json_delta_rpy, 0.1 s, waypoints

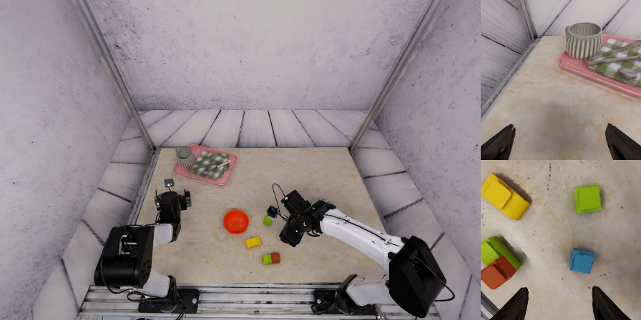R 217 -126 89, 13 20 -97, 83 -55 0, 59. L 386 351 97, 87 26 -42, 25 -96 -8, 88. Camera -95 51 895, 65 1 -76, 1 -100 0

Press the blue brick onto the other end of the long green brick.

{"right": {"position": {"x": 38.8, "y": -9.9, "z": -20.9}, "rotation": {"roll": 1.9, "pitch": -1.9, "yaw": -12.5}, "grip": 0.68}, "left": {"position": {"x": 0.0, "y": 0.1, "z": 0.2}}}
